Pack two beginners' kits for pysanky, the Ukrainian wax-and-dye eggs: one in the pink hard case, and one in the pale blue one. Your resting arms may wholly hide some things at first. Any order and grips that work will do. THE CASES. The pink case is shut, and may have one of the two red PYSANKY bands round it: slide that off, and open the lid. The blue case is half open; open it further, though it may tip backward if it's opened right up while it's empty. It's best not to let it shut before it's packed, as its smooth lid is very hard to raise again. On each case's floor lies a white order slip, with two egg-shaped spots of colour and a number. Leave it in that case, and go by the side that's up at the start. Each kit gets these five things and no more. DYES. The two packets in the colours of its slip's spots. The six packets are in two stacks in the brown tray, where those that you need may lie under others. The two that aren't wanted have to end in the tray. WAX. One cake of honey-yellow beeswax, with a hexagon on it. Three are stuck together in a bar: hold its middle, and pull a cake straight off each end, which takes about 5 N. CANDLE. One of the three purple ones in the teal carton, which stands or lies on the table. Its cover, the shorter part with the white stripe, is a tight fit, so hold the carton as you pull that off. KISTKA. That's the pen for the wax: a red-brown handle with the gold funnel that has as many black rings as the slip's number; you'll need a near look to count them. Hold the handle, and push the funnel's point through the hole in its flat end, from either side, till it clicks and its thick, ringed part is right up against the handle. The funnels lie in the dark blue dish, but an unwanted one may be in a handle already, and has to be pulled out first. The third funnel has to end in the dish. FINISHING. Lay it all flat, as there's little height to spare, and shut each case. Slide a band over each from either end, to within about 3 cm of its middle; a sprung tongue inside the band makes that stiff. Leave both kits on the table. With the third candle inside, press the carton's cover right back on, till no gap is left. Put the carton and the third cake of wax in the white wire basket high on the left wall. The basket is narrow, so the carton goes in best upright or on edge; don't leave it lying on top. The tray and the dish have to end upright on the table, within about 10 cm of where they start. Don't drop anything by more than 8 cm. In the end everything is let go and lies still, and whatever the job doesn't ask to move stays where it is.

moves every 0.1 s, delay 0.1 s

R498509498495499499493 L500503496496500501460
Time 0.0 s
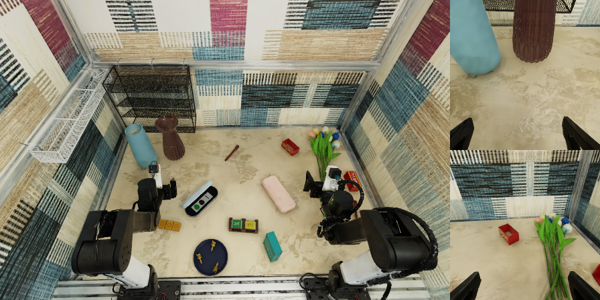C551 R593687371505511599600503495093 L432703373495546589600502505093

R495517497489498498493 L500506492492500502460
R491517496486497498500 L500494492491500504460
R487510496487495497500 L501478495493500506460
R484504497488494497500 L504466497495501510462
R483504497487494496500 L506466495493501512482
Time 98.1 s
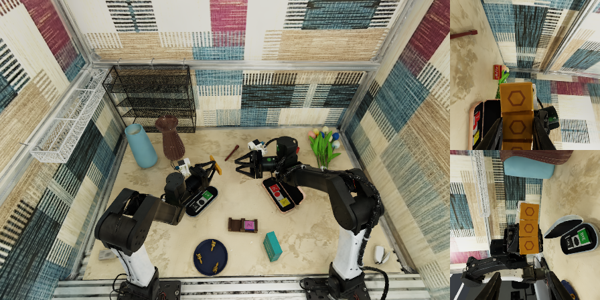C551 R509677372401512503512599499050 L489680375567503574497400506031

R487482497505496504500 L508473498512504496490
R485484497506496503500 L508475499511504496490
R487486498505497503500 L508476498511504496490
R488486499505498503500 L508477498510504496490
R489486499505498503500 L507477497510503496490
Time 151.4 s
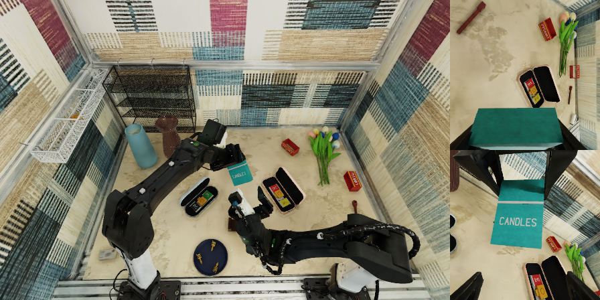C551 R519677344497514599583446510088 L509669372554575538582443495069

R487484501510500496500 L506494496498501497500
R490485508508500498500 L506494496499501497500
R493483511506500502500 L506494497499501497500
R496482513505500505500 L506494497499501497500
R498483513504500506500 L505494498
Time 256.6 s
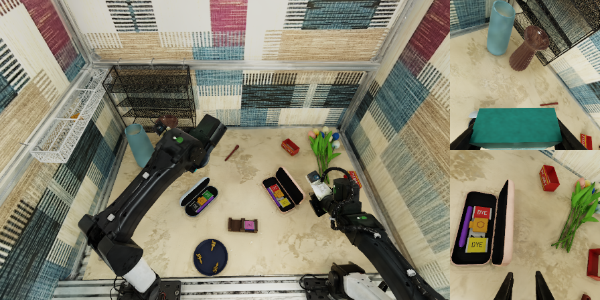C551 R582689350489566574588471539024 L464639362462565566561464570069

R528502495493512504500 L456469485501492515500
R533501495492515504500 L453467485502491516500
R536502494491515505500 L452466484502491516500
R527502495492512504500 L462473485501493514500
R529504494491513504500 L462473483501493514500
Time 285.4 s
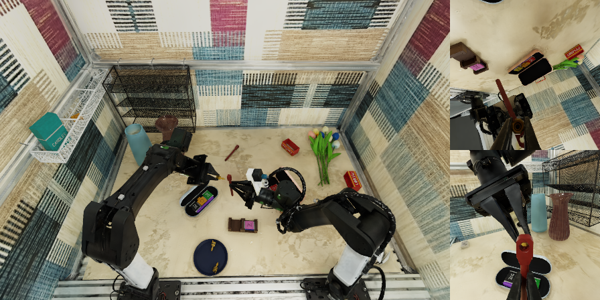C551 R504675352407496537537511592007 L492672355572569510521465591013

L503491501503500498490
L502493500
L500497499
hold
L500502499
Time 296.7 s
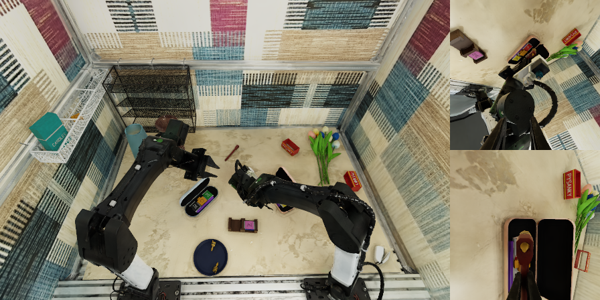C551 R542701363540570559568434532007 L492661353574567510526459587025

R524518504497510482493
R524517503498507486493
R523514502498505489494
R516508501499503491493
R513508499499502492493
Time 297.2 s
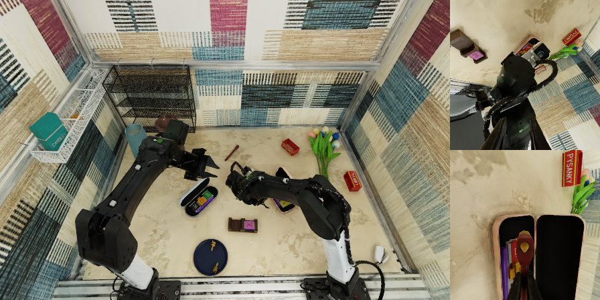C551 R548708366555565553561426527007 L492661353574567510526459587025

R512508499499501493493
R512508499499501494493
R513510498499501494493
R514511497498501493493
R515513495497500492493
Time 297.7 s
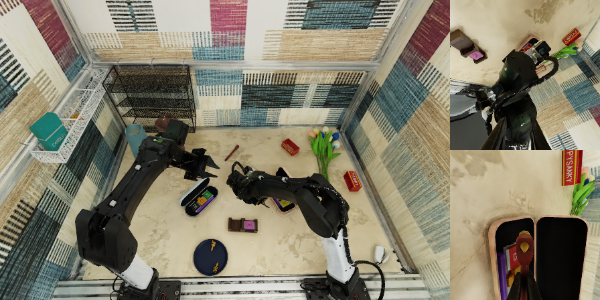C551 R549709368556564553561425525007 L492661353574567510526459587025

R515514494496500492493
R514511494496500492493
R513509494497500493493
R511507494497500493493
R511506493497499493493
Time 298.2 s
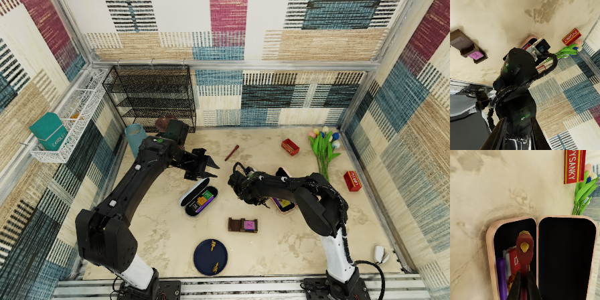C551 R550711368557564552561425525007 L492661353574567510526459587025

R511506493497499493493
R511506493496499493493
R509504494497500494493
R506502496498500495493
R505501497498500496493
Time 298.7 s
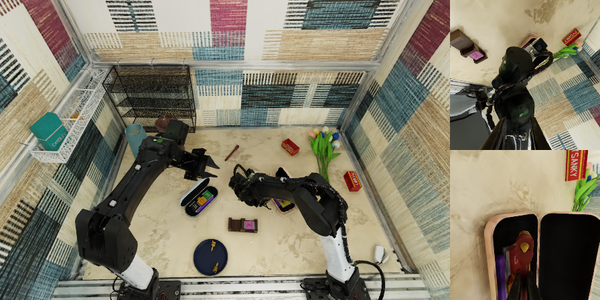C551 R551712367559562551558423526007 L492661353574567510526459587025

R503501498
R502500499
hold
hold
hold
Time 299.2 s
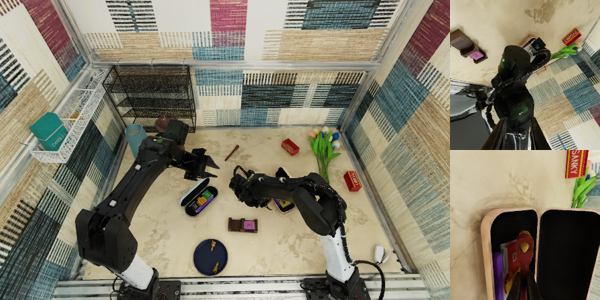C551 R553713366561561551556422528007 L492661353574567510526459587025

hold
R498500501
R497500502
R496500503501500501493
R495499504
R495497505502500502514
R495497504502500503509
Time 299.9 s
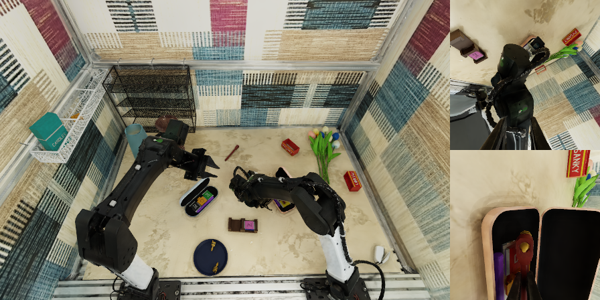C551 R553713366561561550555421528008 L492661353574567510526459587025

R496497503501500502506
R497497502
R497493499500501501500 L498501503500499501500
R497489495499502500500 L495502505500498502500
R491480489499503502500 L487504512501496503500
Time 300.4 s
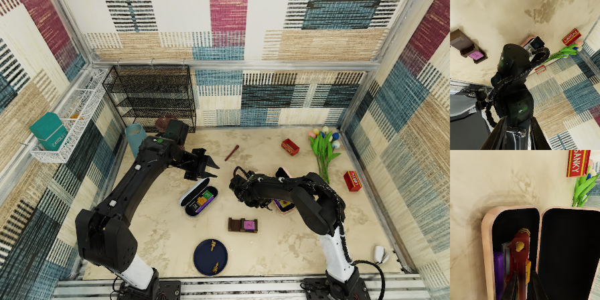C551 R553713366562561550554421529016 L492661353573567510526459587025

R486473485499504504500 L481505518501493504500
R474473478499506509510 L475506525501491505500
R467474473498508513510 L473507529501490506500
R472481476498508513506 L479506526500493505500
R473490472496511515500 L479508526500493505500
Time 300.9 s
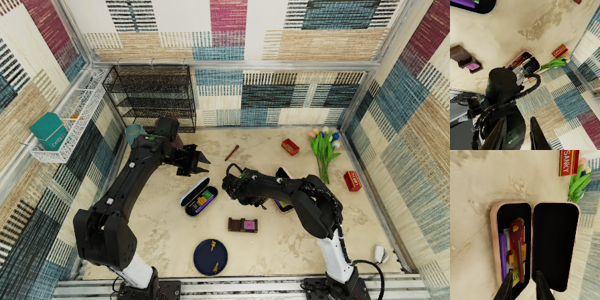C551 R545704362561564548560424526025 L484662360569570519518458589025

R472497468494513517500 L478508526499493506500
R476500473495511515500 L483507521499494505500
R472502470494512516500 L483507521500494505500
R469504467493514518500 L484508519499495504500
R474502473494512515500 L487506517499496503500
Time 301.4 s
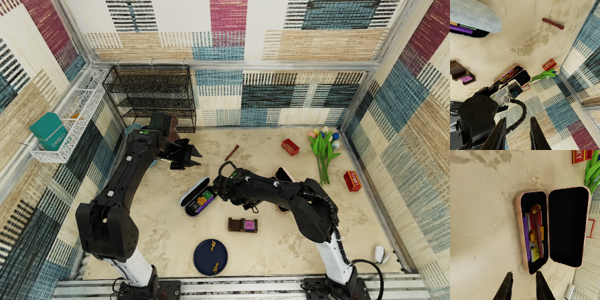C551 R536702354554574539574436520025 L477663367564572525512458590025

R470502471494512517500 L488506517499496503500
R468502468493514518500 L490507514499496503500
R473502473494511515500 L493506511499497503500
R469502471494512517500 L494505511499498502500
R467502468493513518500 L495505511
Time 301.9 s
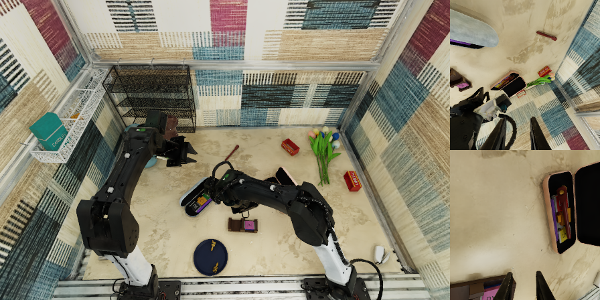C551 R526703346544585530586451512025 L472664371561574528509458590025

R471500474494511516500 L496504509
R466499472494512518500 L498505507
R464500469493513519500 L499504506
R468499474494511517500 L500504506
R463498472494512519500 L500504505
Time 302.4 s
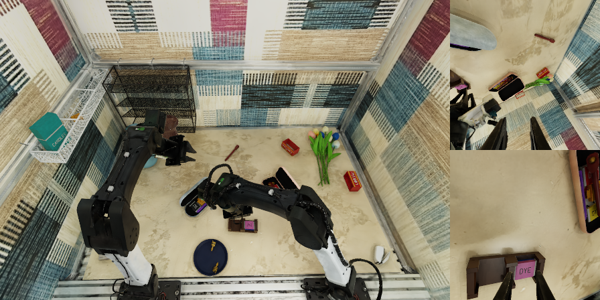C551 R517704337533592521594466503025 L472664372561574529508458591025

R459497471494514521500 L500505504
R464495477496511519500 L500503501
R460494474495512521500
R458492472495513522500
R465491477496510519500
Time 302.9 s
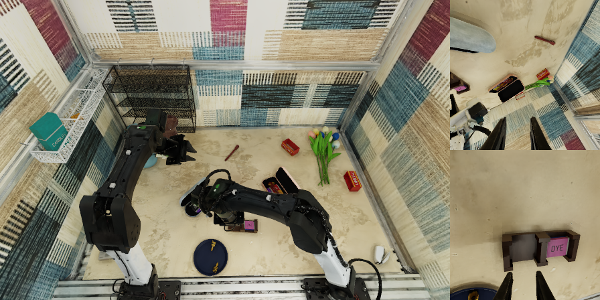C551 R507706329520597513598481491025 L471665374560575528508459591025

R465489475496510519500
R468488476495509519500
R471487477495509518500
R473485478496508518500
R474482480497507517500
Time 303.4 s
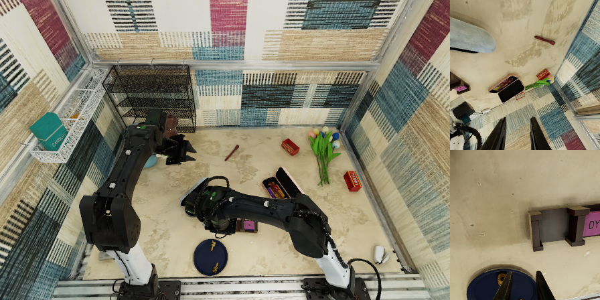C551 R498708322507599508598494481025 L471665373560575528508459591025

R476482481497505516500
R478482484497504514500
R481483485497503513500
R483483486497503512500
R484483485497503511500
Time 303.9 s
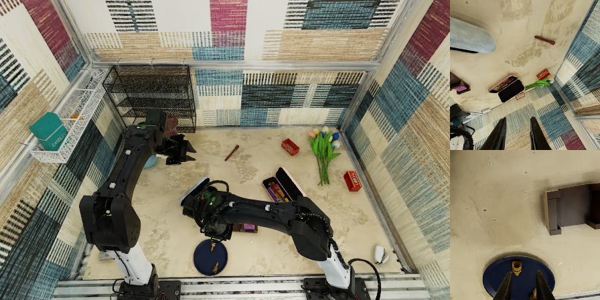C551 R493708318499600507597503475025 L471665373560575528508459591025

R485482487498502511500
R486482488498501510500
R487482488498501510500
R488482490498501509500
R489482491498500509500
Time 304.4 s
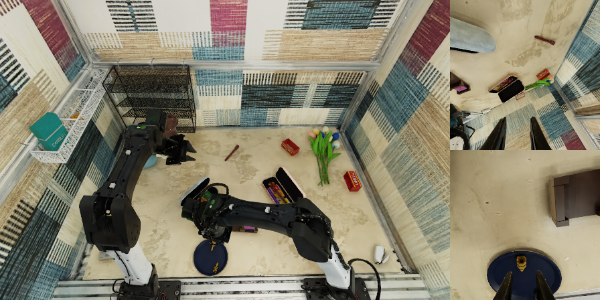C551 R491708316496600506596505472025 L471665373560575528508459591025

R490481491498500508500
R491482492499499508500
R491481492499499508500
R491482492499499508500
R492483493499499507500
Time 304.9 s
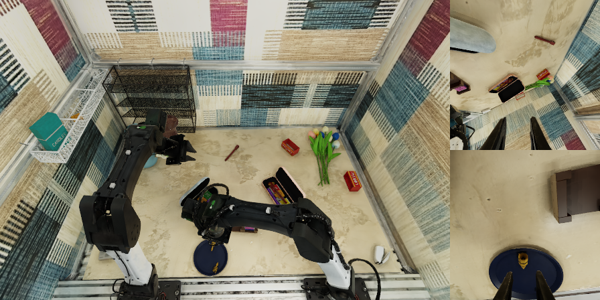C551 R490707315494600506596508472025 L471665373560575528508459591025

R495490496499500505500
R498498498
R500503499
R501503500
R500503501
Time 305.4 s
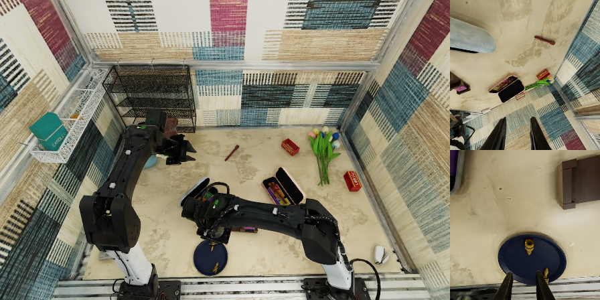C551 R489703314488599505595513472025 L471665373560575528508459591025

R501503501
R500502501
R501502501
R501502501
R501502501
R501502501
R500502501
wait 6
R500505501500500498500
R500508501
R500516501499499496500
R500521501499499495500
R500518501499499495500
R499516502499499496500
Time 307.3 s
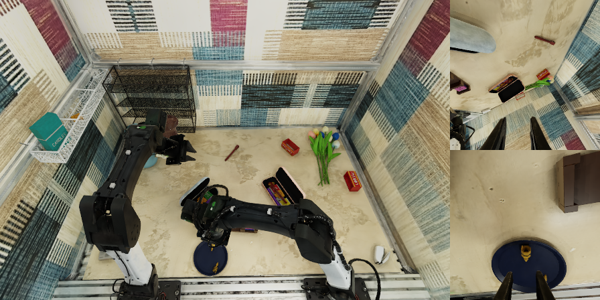C551 R489708313493600503596508472025 L471665373560575528508459591025

R498512503499499497500
R497510503
R496508502500499498500
R497507501
R497507502500499499500
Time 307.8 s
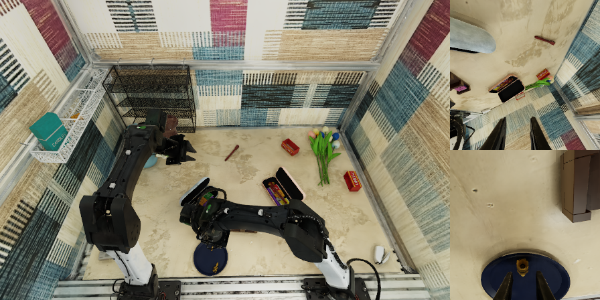C551 R490714313497600501596503472025 L471665373560575528508459591025

R498508503500499498500
R498508502
R497507502
R497505502500499499500
R497502503
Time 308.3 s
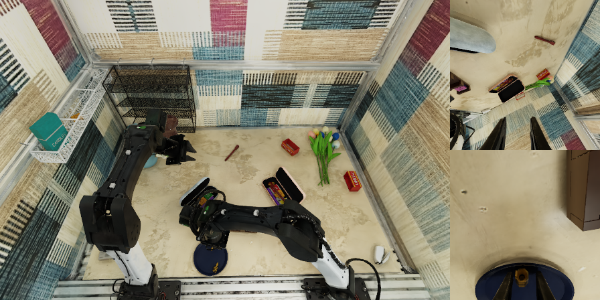C551 R490717313499600500596501472025 L471665373560575528508459591025

R497501503
R498500502
R498499502
R498499502
R498499502
hold
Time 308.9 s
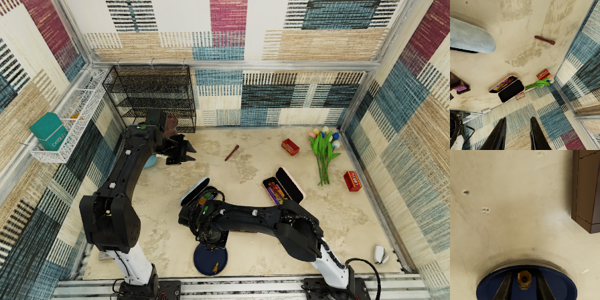C551 R489717313499600501596501472025 L471665373560575528508459591025

hold
hold
hold
hold
hold
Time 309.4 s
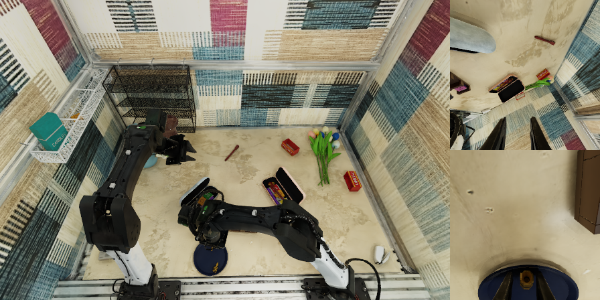C551 R489717313499600501596501473025 L471665373560575528508459591025

hold
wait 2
R500500500500500500492
R500500500500500500492
R500500500500500500486
R500500500500500500488
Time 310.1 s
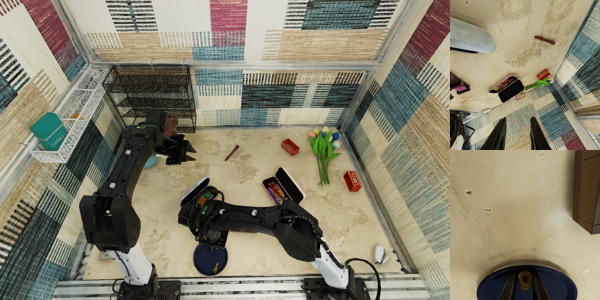C551 R489717313500600501596500473015 L471665373560575528508459591025

R500500500500500500491
R500500500500500500491
R500500500500500500495
R500500500500500500495
R502496499500500499495 L500502504503502503500
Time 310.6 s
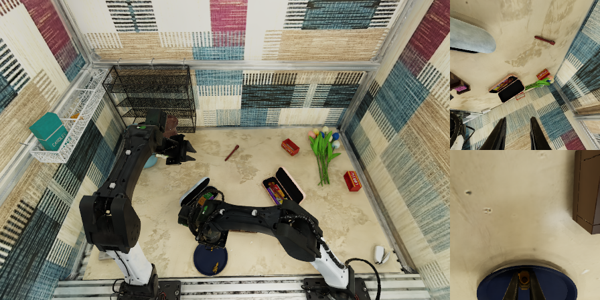C551 R489717313500600501596500473012 L471665373560575528508459591025

R505493498499500498490 L501503507506504505500
R502482500500501500490 L503507513511508508500
R500473503501502503490 L507511517514512511500
R511469505501504505490 L510515519514514512500
R525466506501506506490 L511518520514514513500
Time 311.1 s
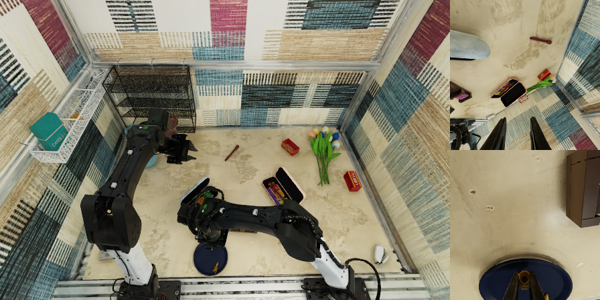C551 R489715314501600500596499473012 L473666376558576530517452586025

R529466506501506506490 L507515519512511511500
R530465506502507507490 L507511519514511511500
R530469505502507508490 L506510519514512511500
R531476502501506506490 L507510519513511511500
R532475503502507507490 L509513520514513512500
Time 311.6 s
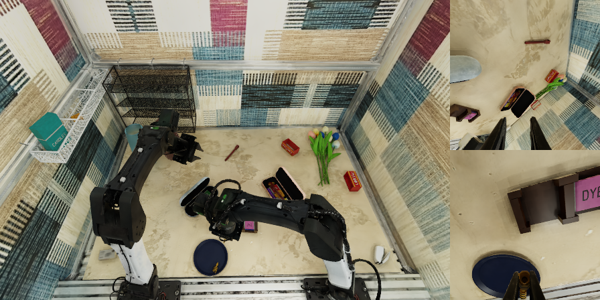C551 R502706317498600501594502466012 L476671380553578532536445575025

R531474505502508508490 L510513523516514513500
R532475505502508508490 L512512526519516514500
R528475505502507508490 L513513527519517514500
R521480502501506507490 L513513528520517515500
R518484500501504506490 L512512528520517515500
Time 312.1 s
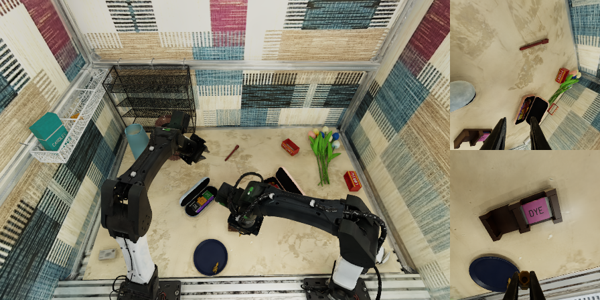C551 R516698320494600504590507457012 L481678385549580534556441558025

R512488498500503505490 L512511529521517515500
R510490497500502505490 L512510529521517515500
R505492496500501505490 L513510530521517515500
R503493495500500504490 L513510530521517515500
R500493495500500504490 L513509530522518515500
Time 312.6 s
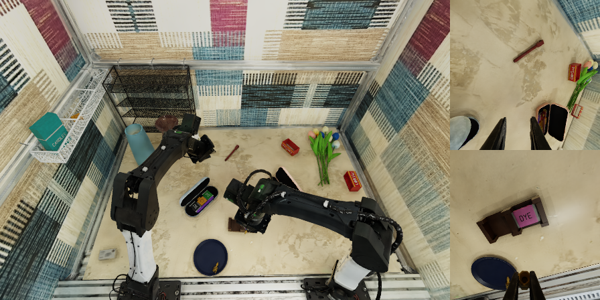C551 R520696321493600505588509454012 L486685392544581539576443532025

R500493496500500504490 L514509530522518515500
R500493496500500504490 L514508530522518515500
R500493496500500504490 L515509530522517515500
R500494496500500504490 L515509530522517514500
R499497498 L515508530522517514500
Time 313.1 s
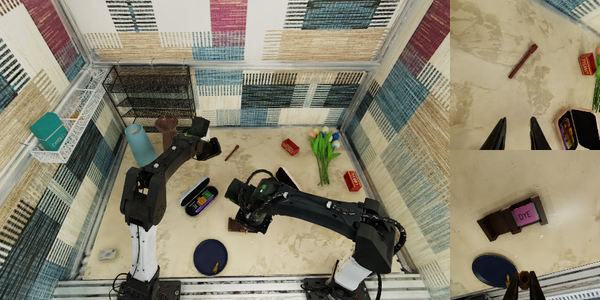C551 R520695320491599505588511454012 L491691399541579546588453503025

L515508530522517514500
L515508530522517515500
L516507530522518515500
L516506530522518514500
L517506529522517514500
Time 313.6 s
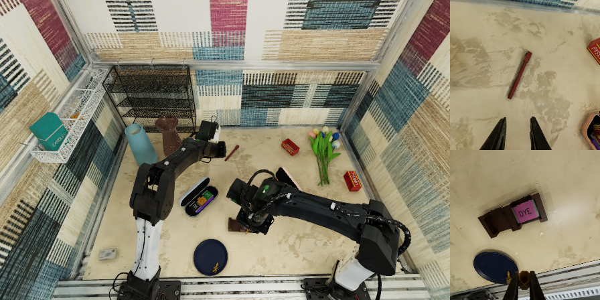C551 R520694319489599505588512454012 L496697406539576552592469476025

L516506528521516513500
L513502523517512510500
L512500521515511508500
L510499519514509507500
L510499519513508506500
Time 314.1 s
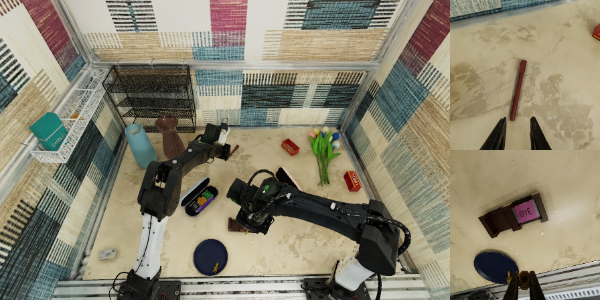C551 R520694319489599505588512454012 L500702411540573556589486456025

L509501516511506505500
L509502515510506505500
L508501514510505504500
L509501515509505504500
L508501513508504503500
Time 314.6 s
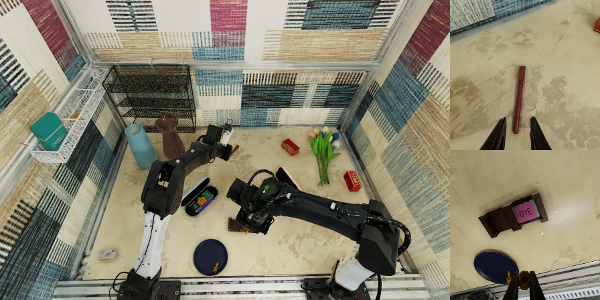C551 R520694319489599505588512454012 L502704414540571558585494448025

L508501513508504503500
L506499510507503502500
L506498510506502501500
L505497509505501500500
L505497509505500500500
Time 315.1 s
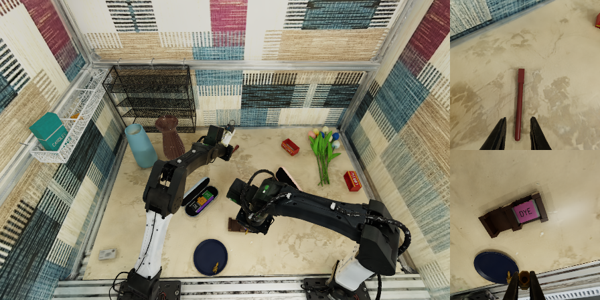C551 R520694319489599505588512454012 L503705415540570559584498445025

L505497508505500500500
L505497508505500500500
L504498507504500500500
L502498505
L500498503
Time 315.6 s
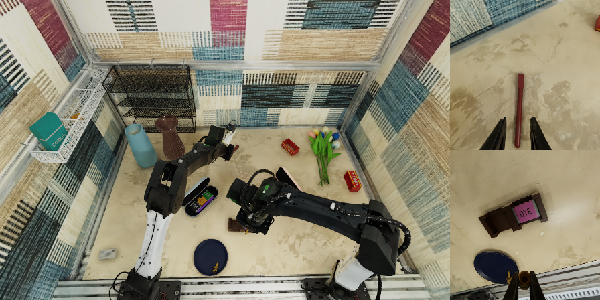C551 R520694319489599505588512454012 L504705417540568561583500445025

L499499501
L500499501
L499500500
hold
hold
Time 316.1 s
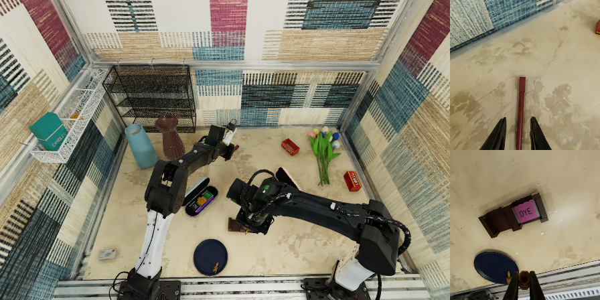C551 R520694319489599505588512454012 L504704418540567562584501445025

hold
L500504500
L501507501499501501500
L502515504
L504521507498502502500
L503517505
L503516504
L503513502
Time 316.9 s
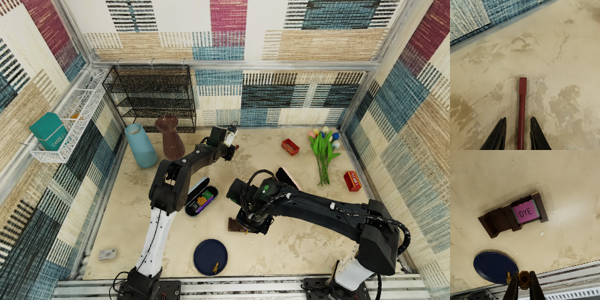C551 R520694319489599505588512454012 L505710420540568561583502444025

L503512503
L503511503
L503509503
L504507503499501500500
L504505504
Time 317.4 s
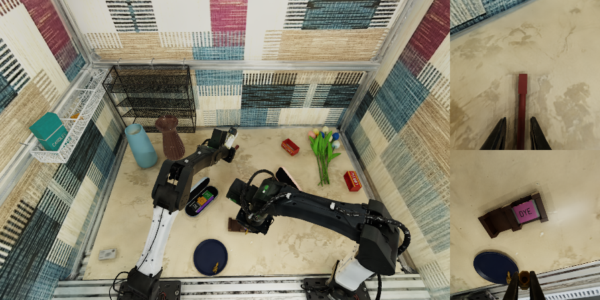C551 R520694319489599505588512454012 L506715421539570560583502444025

L504506503
L503508500
L503509499
L502507498
L502504499
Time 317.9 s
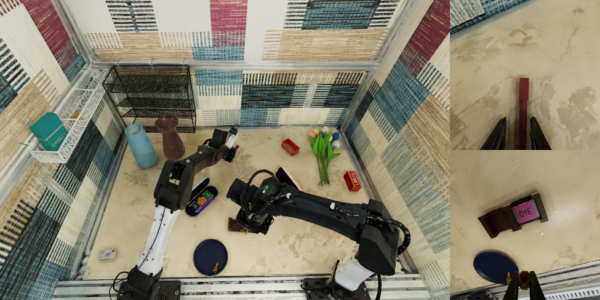C551 R520694319489599505588512454012 L507716422539569560583502444025

L502502498
L502502498
L502502498
L502502498
L502502498
L502502498
L502502498
L502502499
L501501499
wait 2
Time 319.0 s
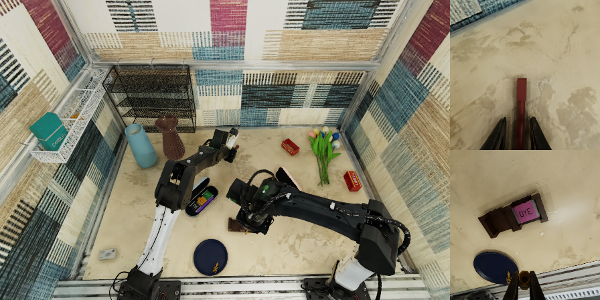C551 R520694320489599505588512454012 L507717422540569560582502443025

hold
L499500499500500500474
L499500500500500500474
L499500500500500500491
L499500500500500500494
L499500500500500500494
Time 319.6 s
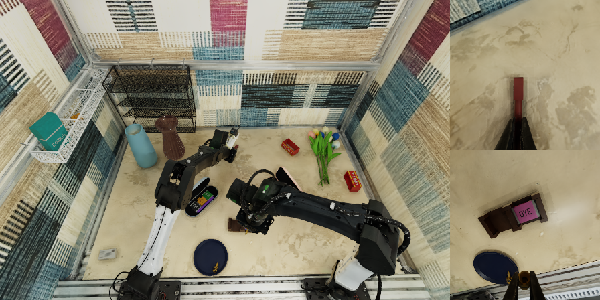C551 R520694320489599505588512454012 L507717422540570560582501443007

L499500500500500500494
L499497498499500500494
L499494497498501501494
L502480496501504500494
L505466494503507499494
L504461481505512498494
L501457469505517497493
L500458471506515497494
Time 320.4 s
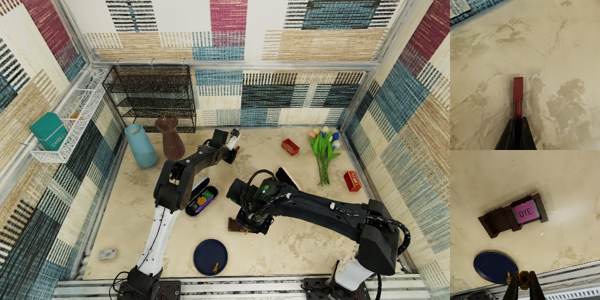C551 R520694320489599505588512454012 L508716418544571555578501437007

L502456473508516495493
L500459471509517495494
L497466473508515496493
L496465471508517495494
L497463469509518495494
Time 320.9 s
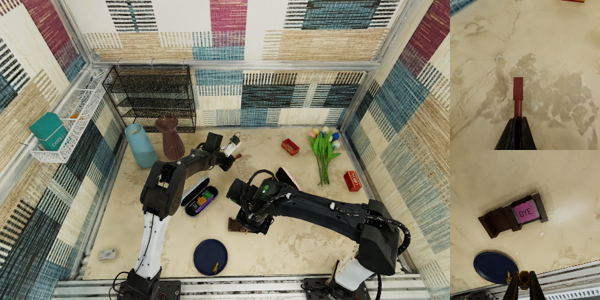C551 R520694320489599505588512454012 L508710403556570545563499423007

L497466472508516495493
L498464469508517495494
L499464466508519495493
L497469468507517495493
L496470464506518495493
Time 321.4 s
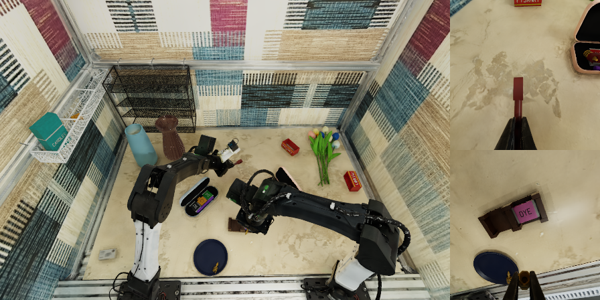C551 R520694320489599505588512454012 L507703391567566535546500411007

L495472459505519496493
L495477462504516497493
R498498502500498502490 L496475459504517496493
R496497505500495504490 L496475456504519496493
R495497505500494504490 L495478461503517496493
